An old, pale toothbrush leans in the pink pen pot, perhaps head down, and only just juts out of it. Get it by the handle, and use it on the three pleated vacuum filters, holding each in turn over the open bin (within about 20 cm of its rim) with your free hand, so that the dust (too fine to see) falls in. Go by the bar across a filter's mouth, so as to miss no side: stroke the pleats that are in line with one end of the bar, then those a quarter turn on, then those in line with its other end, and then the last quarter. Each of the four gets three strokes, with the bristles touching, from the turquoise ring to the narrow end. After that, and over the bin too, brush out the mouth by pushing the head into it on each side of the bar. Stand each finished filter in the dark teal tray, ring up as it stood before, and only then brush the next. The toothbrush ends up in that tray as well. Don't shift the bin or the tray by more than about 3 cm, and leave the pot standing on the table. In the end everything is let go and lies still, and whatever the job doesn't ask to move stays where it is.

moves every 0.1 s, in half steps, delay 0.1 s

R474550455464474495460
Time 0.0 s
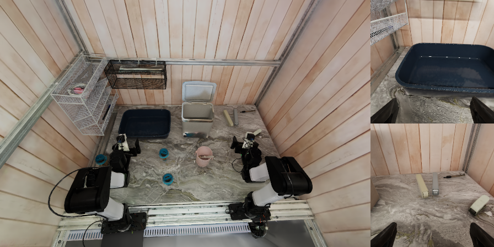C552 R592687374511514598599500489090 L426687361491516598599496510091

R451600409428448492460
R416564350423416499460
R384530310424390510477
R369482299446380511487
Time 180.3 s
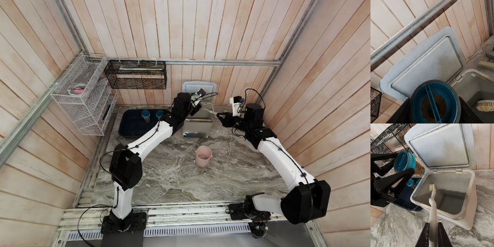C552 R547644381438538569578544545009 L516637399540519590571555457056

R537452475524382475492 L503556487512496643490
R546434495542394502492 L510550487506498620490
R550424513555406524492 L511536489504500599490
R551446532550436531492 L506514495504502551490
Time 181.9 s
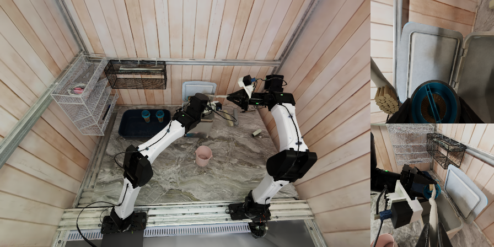C552 R552620388410525536536494593009 L521639396522531593516592465056

R501534508482500504492
R502532507482500504492
R500524503486498505492
R498512499492498504492
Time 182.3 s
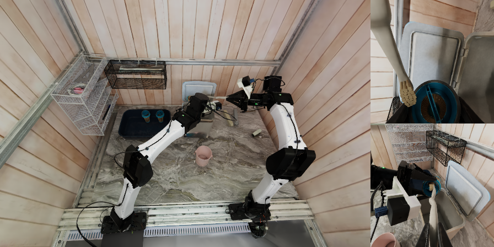C552 R552624389410526535536499593009 L520639396521530593517592466056

R498502496
R496494495
R498492496
R498494496
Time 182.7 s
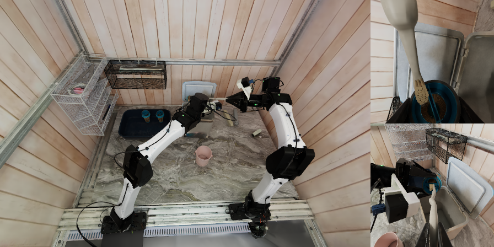C552 R552625389410527534536502593009 L520639396521530593517592466056

R498494499
R498496499
hold
hold
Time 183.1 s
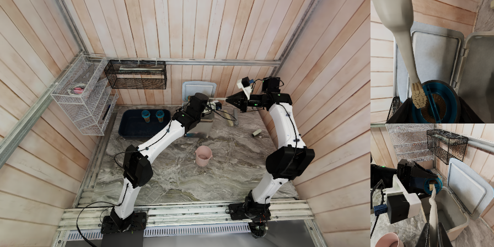C552 R552625389409526533535503594009 L520639396521530593517592466056

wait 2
R500496497499500502492 L504494495503498500490
R496494495499498504492 L509488492507496498490
R496494495502496504492 L518482486508496496490
R498494493506494502492 L523478483510498497490
R501496498507498498492 L537484475506504495490
R504502505505502494492 L545488471504508495490
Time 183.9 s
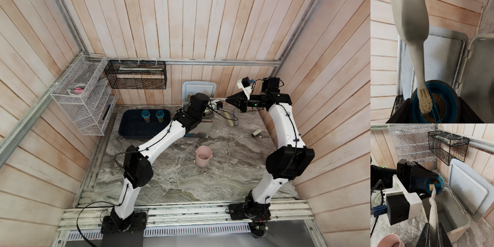C552 R552625388409525532534504594009 L522637396521527594518593469056

R502500501506500495492 L539484475506506495490
R500496497510498497492 L534478478510504497490
R500496497507498498492 L527482481508504496490
R501496498 L522490484506504499490
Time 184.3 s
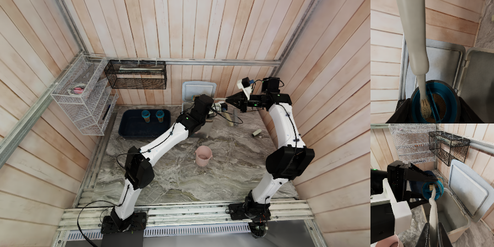C552 R551625388408524532533502594009 L527635393525524594519594471056

R502500501502502497492 L494506501498498503490
R505504504498506496492 L472520514492494507490
R503502502498504496492 L478516509494496505490
R502500501500502497492 L489510501498498503490
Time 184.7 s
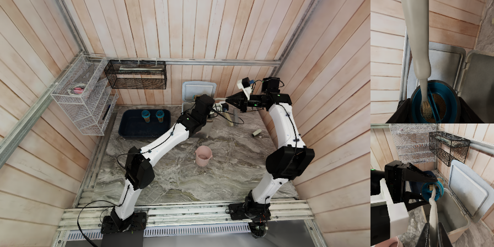C552 R551625388408524532533501594009 L527635392525524594520594471056

L496506499
L501506496
L501506496
L501506496
L501506496
L501506496
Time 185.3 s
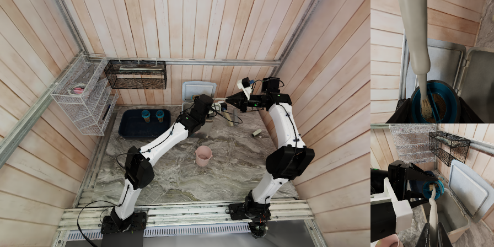C552 R551625388408524532533502594009 L526635393524525594519594471056

L500504497
hold
L497496498
L497496498
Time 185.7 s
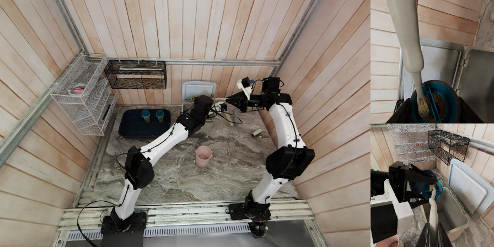C552 R552625388409526532534502594009 L526636393524525594519593470056

L497494498
L497492498
L497490498
L497490498
L498490499
L498492499
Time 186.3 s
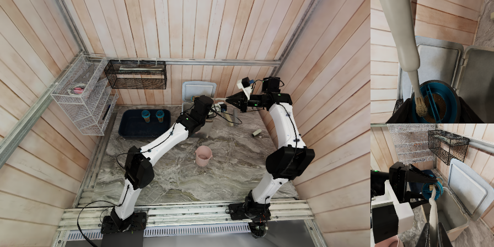C552 R552625388409526533534501594009 L526637393524525594519594470056

L498494499
L498496499
hold
hold
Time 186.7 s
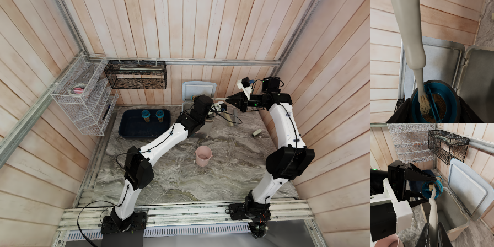C552 R552625388409526533534501594009 L526636393524525594519594470056

hold
hold
R498496496503496502492 L474508508498490506490
R495490491504492505492 L449514517497480510490
R498498496498500503492 L448528518490486510490
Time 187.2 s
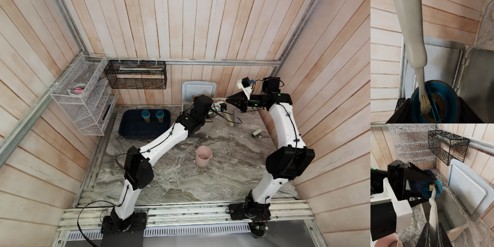C552 R552625388409525532534500594009 L525636393522525594519594471056

R502508504488506499492 L450542522482496507490
R505512506486508499492 L457544523481500505490
R506514505486510499492 L467544517482502504490
R505512504487508500492 L483532509486504502490
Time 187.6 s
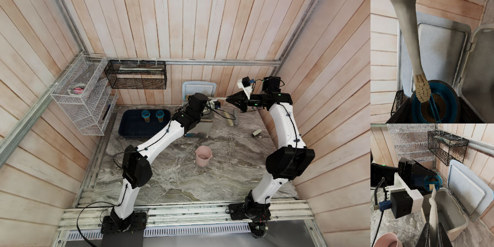C552 R552624389409526533535501594009 L517638397516529594518593469056

R503510502490504500492 L492524504490504500490
R503512502495504496492 L500508507496504495490
R505514504500504493492 L500494513503502492490
R505516504503504492492 L505486509506502489490
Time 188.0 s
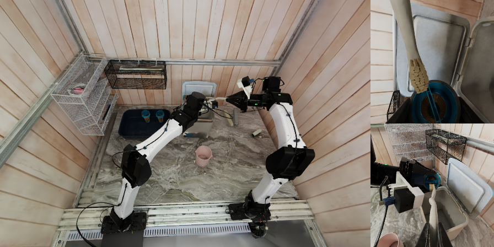C552 R552625389410527534536503593009 L515639398517531594517593467056

R505516504505502491492 L512478507510502487490
R501510498505498494492 L520480497509502489490
R498504496504496498492 L525484491508500493490
R498502493504496501492 L524486488506500495490
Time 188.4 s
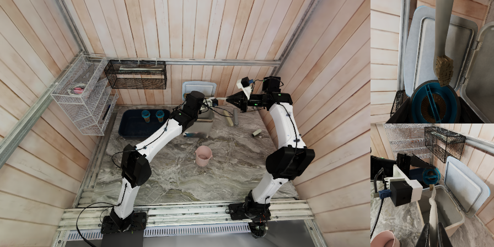C552 R553625390411528536537498593009 L516636399517526595520593470056

R496500492503494502492 L531486483508500496490
R496500492503494502492 L531484483509500495490
R495498491505492504492 L529482485509500495490
R498502493504494501492 L527484485508502496490
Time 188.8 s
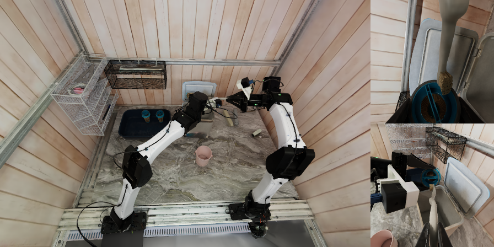C552 R553625390411528535536496593009 L519634397518523596522594473056

R498506496504496498492 L527486485506502495490
R496502495502496501492 L528488484505502496490
R495500491499494504492 L529490482506504499490
R495498491499494504492 L532488482507504498490
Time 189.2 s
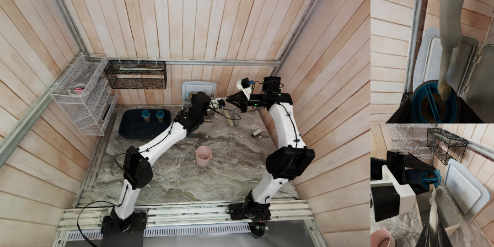C552 R552625389410527535534492594009 L523632395519520596523594476056

R495498491501494506492 L532486482507506498490
R496500492499496504492 L528490486504506498490
R498502493 L531492486504508498490
R500506497496500502492 L511506499498506499490
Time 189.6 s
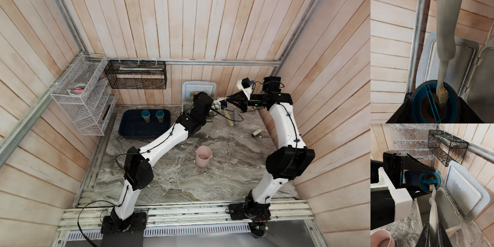C552 R552624389410526534533491594009 L524631393518518597523595478056

R500510500493502500492 L491518511493502500490
R501508498 L497514508496504499490
R500508497496500499492 L507508500497506498490
R500508497 L508508499
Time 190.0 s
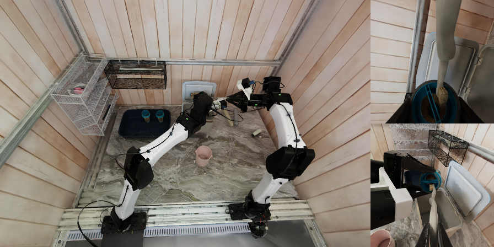C552 R552624389409526534533492594009 L524631394519518597522595478056

R501508498 L507508500
R501506498 L506508499
R501506498 L506508499
R500506500 L506508499
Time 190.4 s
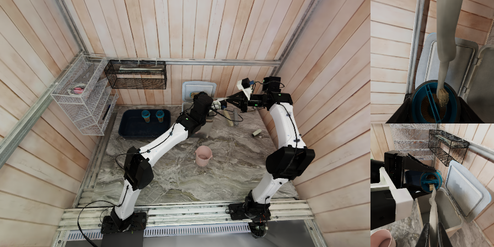C552 R552624389409526533533492594009 L524631394519518596522595478056

R500504500 L506506499
L506506499
L503504500
L502504501
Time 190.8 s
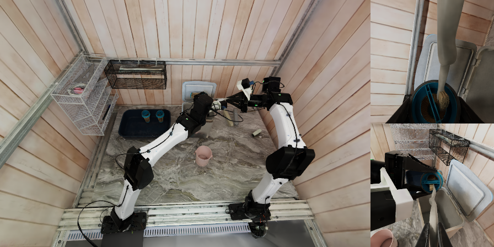C552 R552625388409526533533493594009 L525632393521518596523595477056

hold
hold
hold
hold
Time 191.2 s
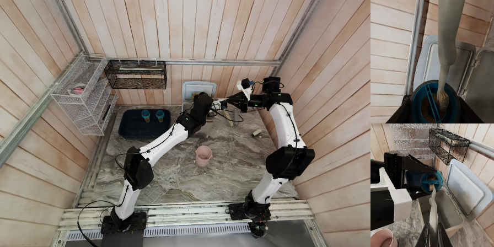C552 R552625389410527533533494594009 L525632393521519596523594477056

hold
R502502501498502499492 L476514512495492504490
R503504502 L453524519491488508490
R504508505491508498492 L448536525487492507490
R507510508487510497492 L454542527482500507490
R505510506486510499492 L464536520484504505490
R505506504487508500492 L475528513486506505490
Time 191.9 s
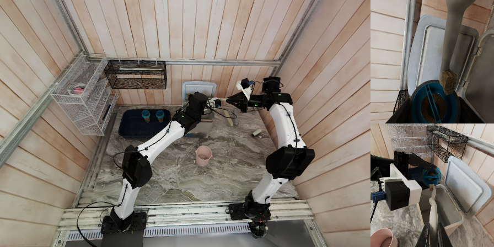C552 R553626389411529535535496593009 L517636398517524596522594473056

R502504501492504501492 L487516507492504501490
R500504497494502501492 L492510504493502500490
R514506501493500502492 L468498498493496487490
R529510505490498503492 L442488493492492474490
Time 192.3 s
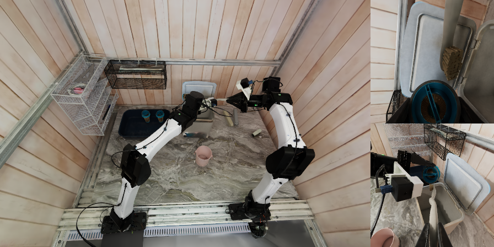C552 R553627390412530536537498593009 L515638400518528594522592468056

R539510515490498503492 L393482491486482459490
R542510517492498501492 L358472492483476447490
R497516490493496490492 L340472498485470438490
R454520465493494477492 L336484500486470436490
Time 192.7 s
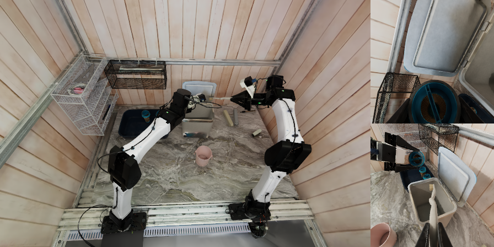C552 R560629395413533537540500592009 L497636399514531594542584466056

R430522454492492471492 L344506509487470435490
R427518451495492471492 L355522518488472433490
R434508457502498474492 L360546531488472433490
R441504465508502476492 L363562541488472433490
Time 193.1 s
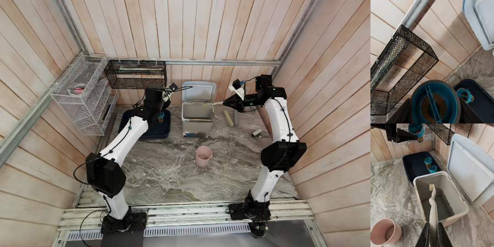C552 R549634391416546531534500594009 L468635400505534594572564474056

R438504463507504478492 L369580549491470433490
R434502464507504478492 L375592555493470434490
R436504466509506479492 L383608564496470436490
R436504468509508482492 L388628570496470439490
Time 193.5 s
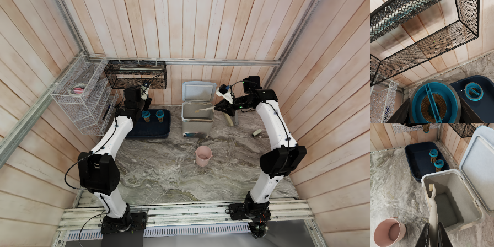C552 R539637385421554529532495595009 L445643405498537593591539487056

R439506468511508483492 L391638570497470442490
R439504468512508484492 L392632568500470444490
R439500471515510487492 L407630559503474454490
R438498473517510488492 L418634551502478464490
